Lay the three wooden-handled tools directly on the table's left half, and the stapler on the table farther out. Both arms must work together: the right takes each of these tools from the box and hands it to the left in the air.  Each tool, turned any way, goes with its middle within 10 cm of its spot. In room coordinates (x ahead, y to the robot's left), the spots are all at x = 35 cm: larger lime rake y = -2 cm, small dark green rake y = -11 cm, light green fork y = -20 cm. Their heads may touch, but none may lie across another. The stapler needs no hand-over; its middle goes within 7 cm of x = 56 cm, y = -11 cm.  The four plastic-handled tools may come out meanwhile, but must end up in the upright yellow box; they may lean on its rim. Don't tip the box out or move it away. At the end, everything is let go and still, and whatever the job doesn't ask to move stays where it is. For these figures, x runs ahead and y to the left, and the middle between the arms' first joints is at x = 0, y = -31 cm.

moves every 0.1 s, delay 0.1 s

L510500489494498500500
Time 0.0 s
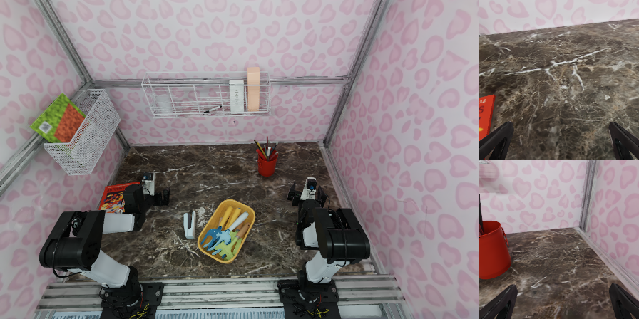C547 R565690383524509597597499476097 L401703389504547588600504493096

L521500478488497499500
L524498475487496499500
L523498471485494499493
L520504469481491499493
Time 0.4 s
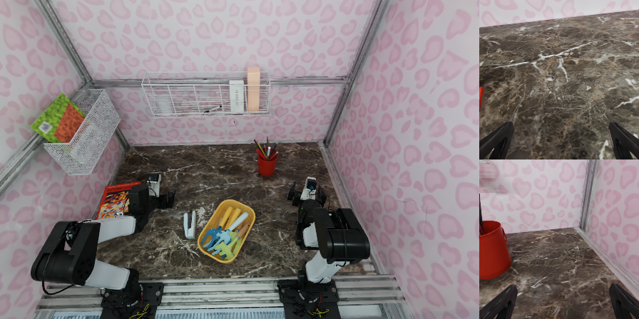C547 R565690383524509597597499476097 L409702384506554584600502491095

L517504472482491500500
L518501470482491500500
L517502467481490500500
L516501469482491500500
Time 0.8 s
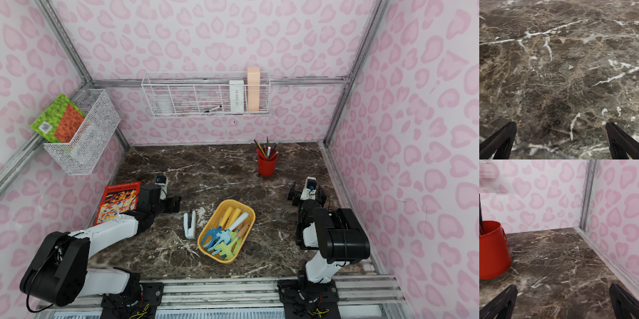C547 R565690383524509597597499476097 L418703375504567574600500495090

L516500468482490500493
L517500466481489501493
L516499468483490501500
L516499467482490501500
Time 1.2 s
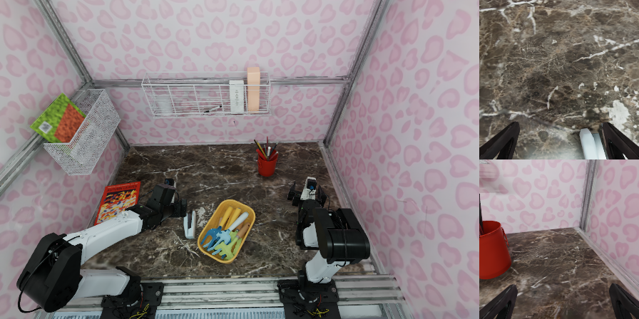C547 R565690383524509597597499476097 L427702366502579562600499499084

L513503467481489502500
L513503468482490502500
L506502477487492502500
L502501479489492503492
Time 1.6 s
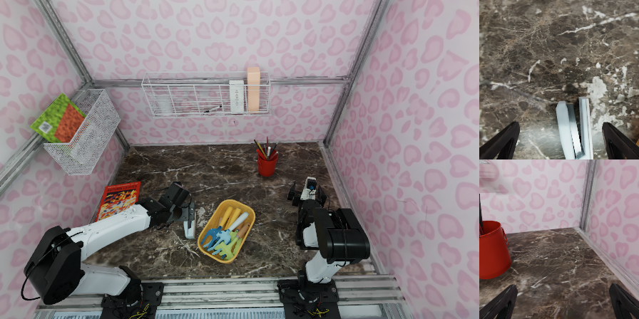C547 R565690383524509597597499476097 L434702358500587548600498504084

L503500482490493503492
L507498483491495502500
L506497486493496502500
L504498487494496501500
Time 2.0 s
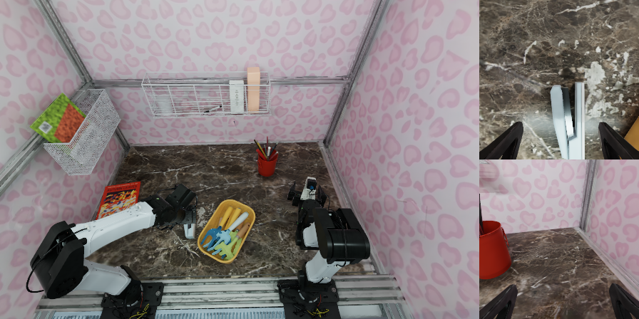C547 R565690383524509597597499476097 L437703353496592540600500510076

L504498488494497501500
L504498489494497501500
L505497490494498501500
L506497490494498501500
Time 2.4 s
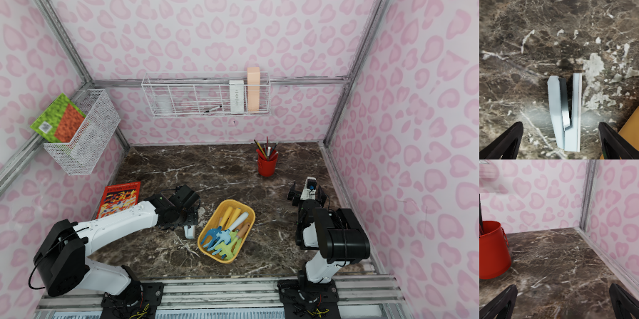C547 R565690383524509597597499476097 L439703351495593536599500512076

L504498491495498501500
L502498493496499501500
L499498495497499501500
L499498496
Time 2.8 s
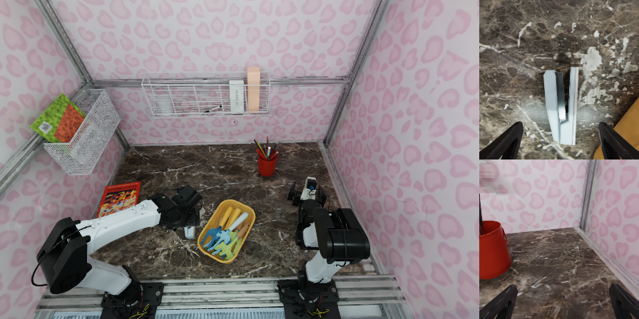C547 R565690383524509597597499476097 L440703349495594534599501513076

L500498497
L500497497
L500498498
L500499498
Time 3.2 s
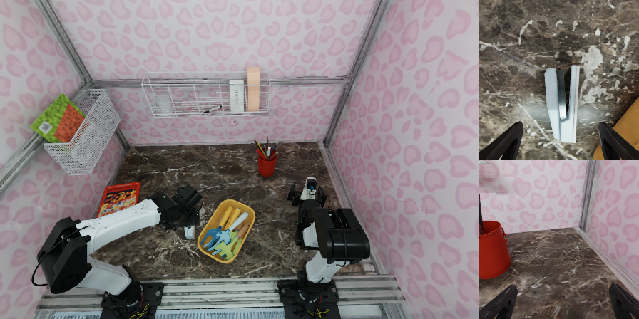C547 R565690383524509597597499476097 L440702349495594533599501513076

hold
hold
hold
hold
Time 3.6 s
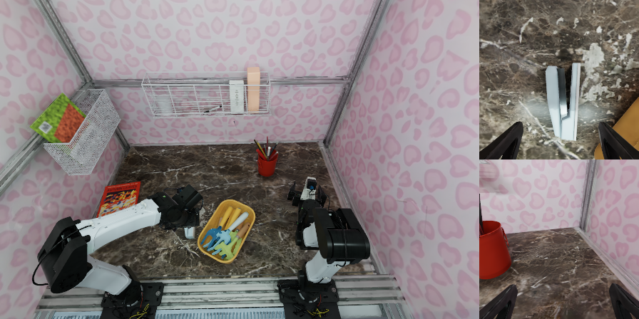C547 R565690383524509597597499476097 L439702348494595532599502513076

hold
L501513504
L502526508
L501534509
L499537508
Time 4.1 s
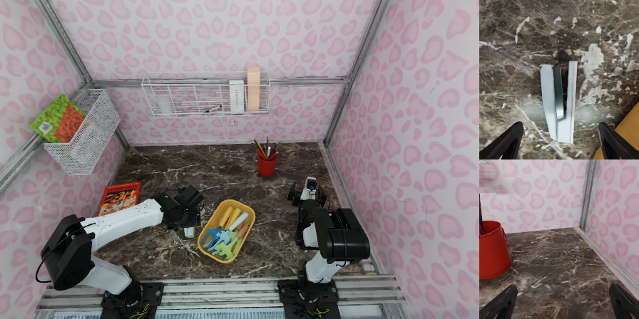C547 R565690383524509597597499476097 L440708349493595531599503513076

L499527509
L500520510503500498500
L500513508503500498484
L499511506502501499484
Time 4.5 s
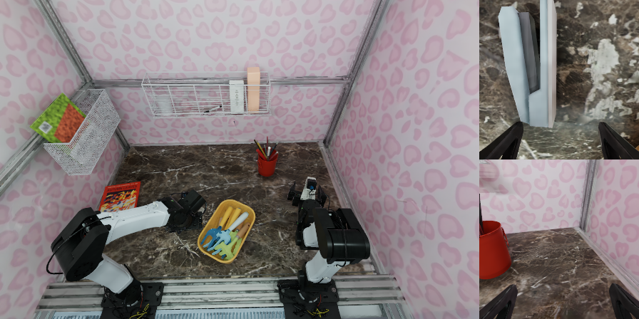C547 R565690383524509597597499476097 L440714350493595531599502514072

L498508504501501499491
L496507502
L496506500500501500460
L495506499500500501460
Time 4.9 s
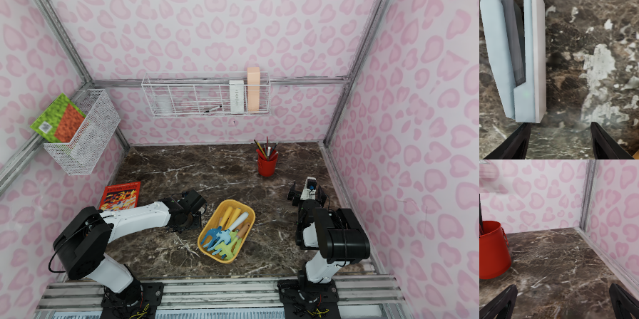C547 R565690383524509597597499476097 L441715352495595532599501514051

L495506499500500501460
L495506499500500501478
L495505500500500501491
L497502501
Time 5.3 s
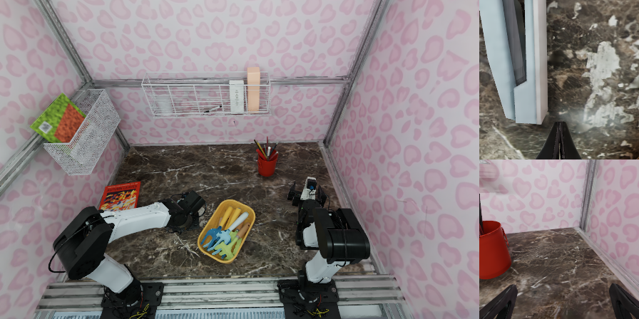C547 R565690383524509597597499476097 L440716351495595532599501514000

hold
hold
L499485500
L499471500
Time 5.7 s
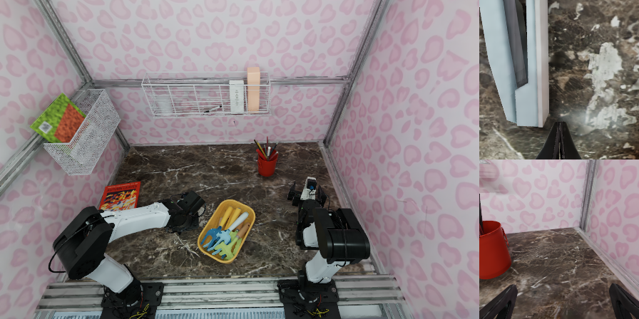C547 R565690383524509597597499476097 L440716351495595532599501513000

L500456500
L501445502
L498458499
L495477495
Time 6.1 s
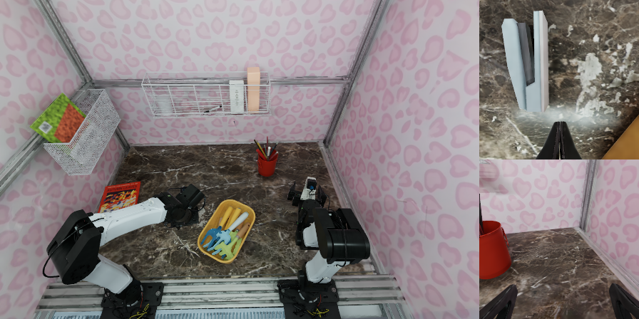C547 R565690383524509597597499476097 L442704354497594534599499513000

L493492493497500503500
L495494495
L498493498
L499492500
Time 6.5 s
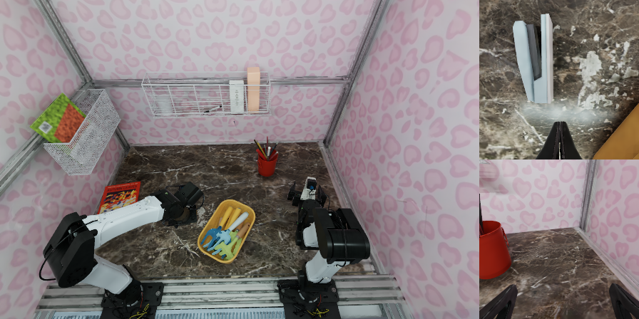C547 R565690383524509597597499476097 L440703351494595531599502513000

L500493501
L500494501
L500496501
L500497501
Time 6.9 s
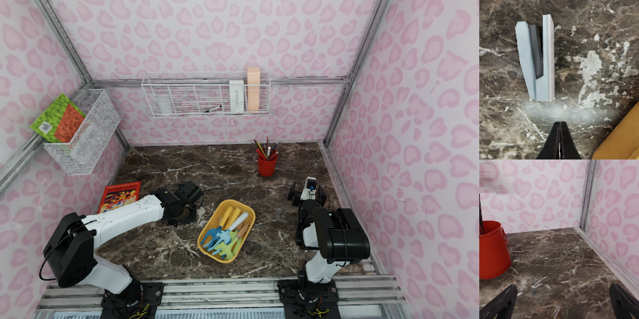C547 R565690383524509597597499476097 L440702351494595531599502513000

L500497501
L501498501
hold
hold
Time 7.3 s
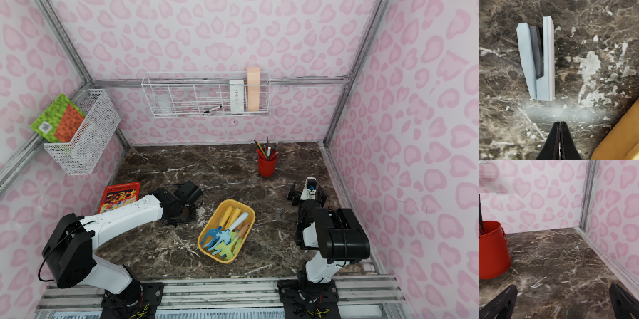C547 R565690383524509597597499476097 L440702352494595531599502513000

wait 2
L496500506504499500519
L491501512508498501519
L487501517511497501533
L484503518513497502520
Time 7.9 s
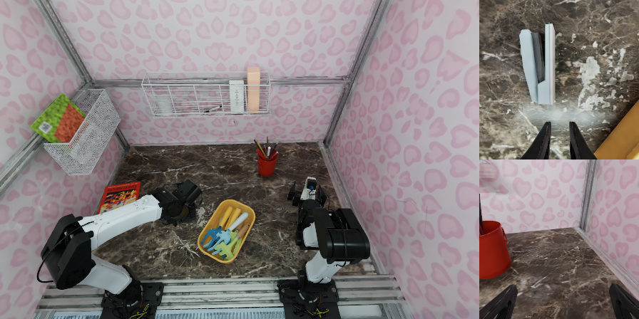C547 R565690383524509597597499476097 L439701353494594535599501515022

L485504518512498503530
L488503518512498503520
L490502517511499502510
L493502512508499501500
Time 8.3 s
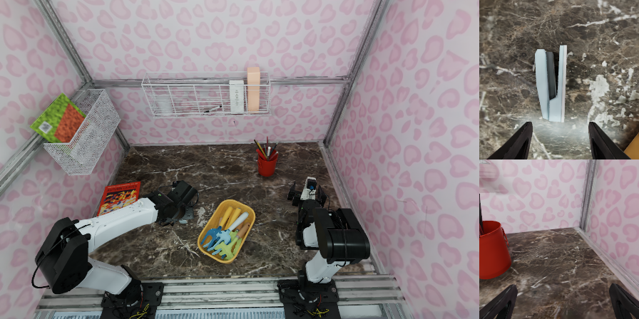C547 R565690383524509597597499476097 L435701358491589544598502517056

L494502510507499501519
L495502509507499501519
L493503509506499501511
L492503509506499501500
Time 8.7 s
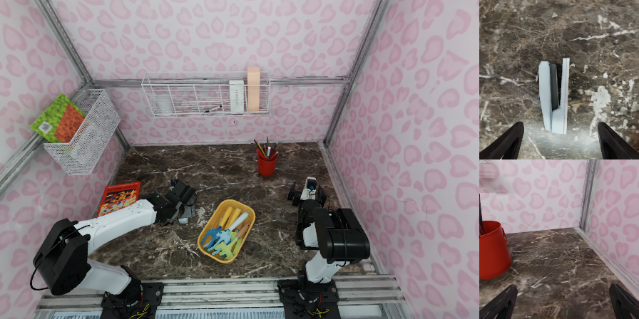C547 R565690383524509597597499476097 L433701361490586549598501518075

L493502509506499501500
L495503506505499501500
L497503503504500501500
L498503502
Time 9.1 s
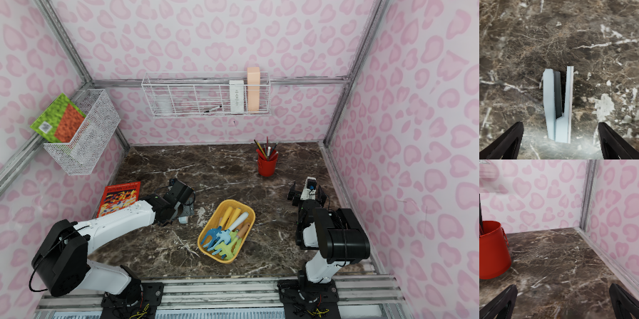C547 R565690383524509597597499476097 L431701363489584553598501519075

L498503501
L498504501
L498504500
L498503500
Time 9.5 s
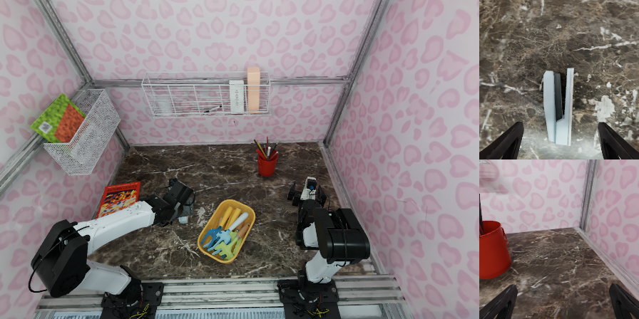C547 R565690383524509597597499476097 L431701363489583554598501519075

hold
hold
hold
hold
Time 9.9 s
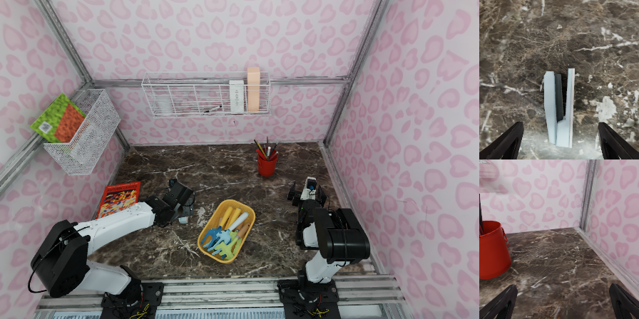C547 R565690383524509597597499476097 L431701363489583555598501519075

hold
L498515505
L496528511
L496528510
L500529511
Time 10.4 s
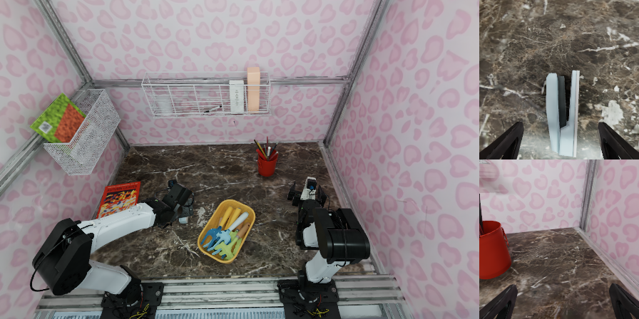C547 R565690383524509597597499476097 L429706364487583555598502520075

L505525513500503498500
L506523513500503498500
L506522510499502498500
L507515507500502497484
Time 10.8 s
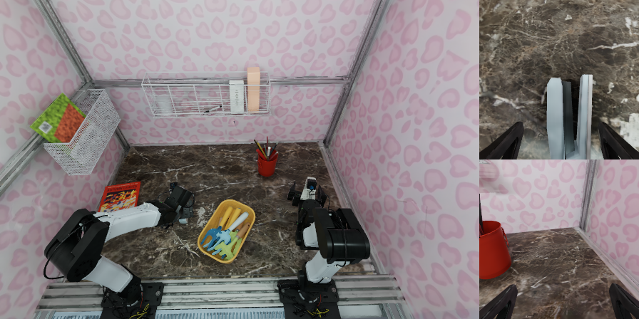C547 R565690383524509597597499476097 L427714368486583555598504520075

L507511505500502497484
L506509502499502497491
L506508501498502498500
L505508499497502498460
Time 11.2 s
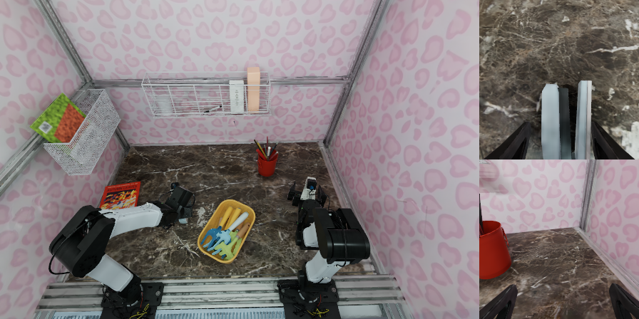C547 R565690383524509597597499476097 L428715369487581557598502520060

L505508499497502498460
L504508498497502498460
L504508498497502499461
L504508498497501499461
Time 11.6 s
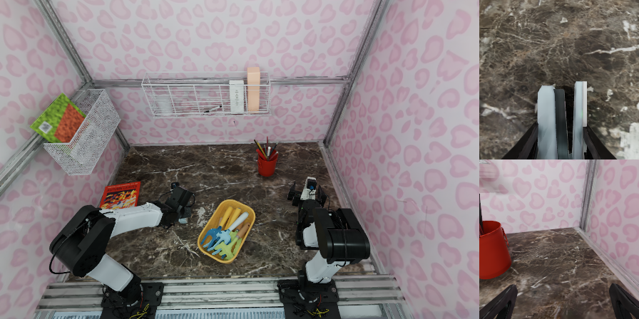C547 R565690383524509597597499476097 L428715370488581557598501519040

L503508497497501499461
L502492496497501500490
L501477495496501500490
L501462494496501500490
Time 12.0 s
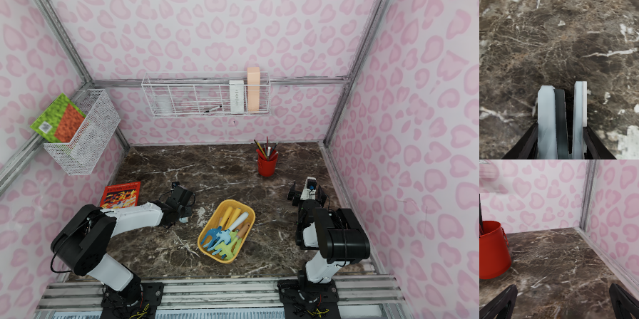C547 R565690383524509597597499476097 L429715370488582556598501519040

L500449496
L499454500
L498467501503499500490
L496483499
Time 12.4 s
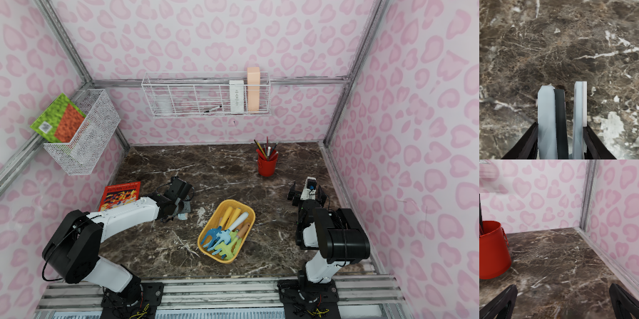C547 R565690383524509597597499476097 L430706369490584553598501517040

L497487499
L498485503504499500490
L499484504505499499490
L500484505505499499490
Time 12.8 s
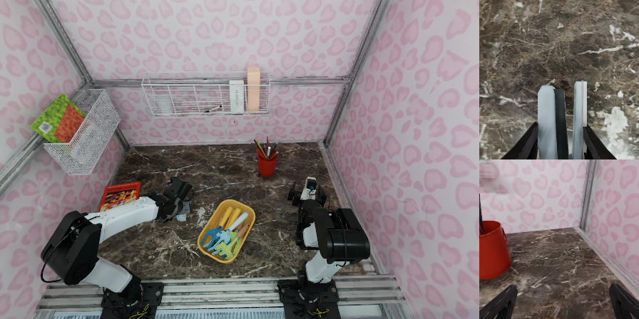C547 R565690383524509597597499476097 L429706368489585551598503517040

L500486506505499499490
L500491505503499500490
L499496503
L498498502
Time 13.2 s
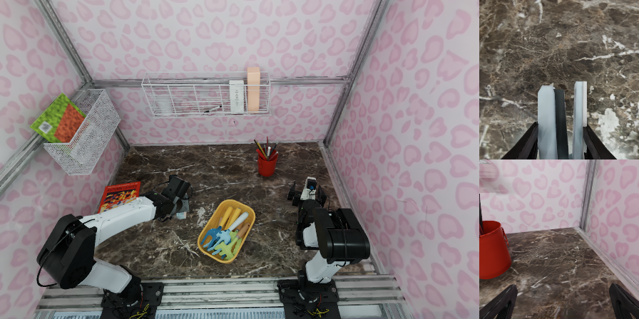C547 R565690383524509597597499476097 L430702369490584554598500517040

hold
hold
hold
hold
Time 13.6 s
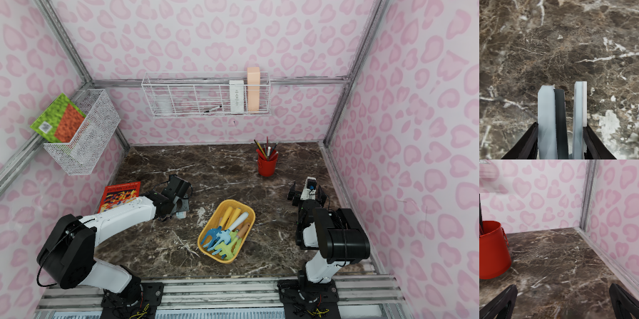C547 R565690383524509597597499476097 L429702369489583554598501518040

R491500494496501502493 L499501515
R481501488492502504493 L497501530501499500490
R474501483488504506500 L496503542
R484508484487506505500 L500506533
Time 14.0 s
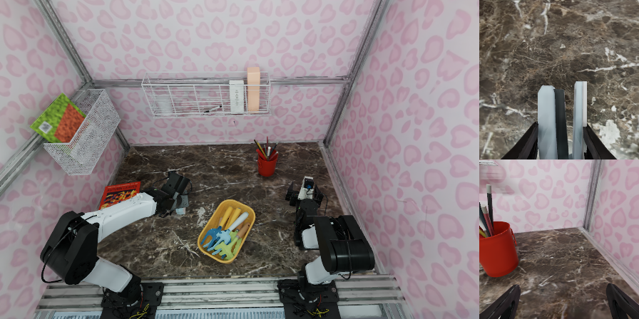C547 R560687382522510597598500478090 L428701374487583555598501521040

R489519483482508505493 L503506534500503499490
R489522483480509505493 L504505537500504498490
R481515481481509506500 L504505545500504498490
R489510484485509505500 L504506536500503498490
